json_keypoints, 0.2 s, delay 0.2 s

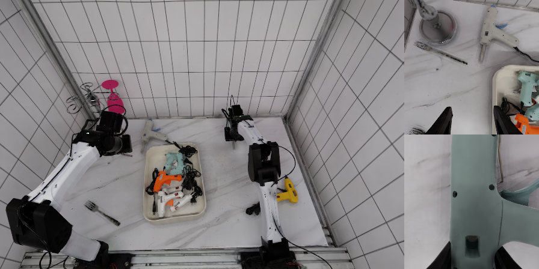R 573 -229 29, 40 1 -91, 3 -100 0, 44. L 383 259 214, 55 9 -83, 17 -99 0, 51. Camera -134 -61 891, 65 0 -76, -1 -100 -1
{"right": {"points": [524.5, -230.2, 138.5, 572.0, -196.5, 28.8, 573.9, -260.6, 28.7]}, "left": {"points": [317.2, 247.6, 314.0, 388.8, 224.0, 214.2, 376.8, 294.0, 214.2]}}

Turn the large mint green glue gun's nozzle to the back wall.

{"right": {"points": [526.5, -226.2, 130.6, 575.2, -215.1, 21.0, 575.5, -235.1, 20.9]}, "left": {"points": [317.2, 247.5, 313.9, 388.9, 223.5, 214.0, 376.7, 294.3, 214.1]}}
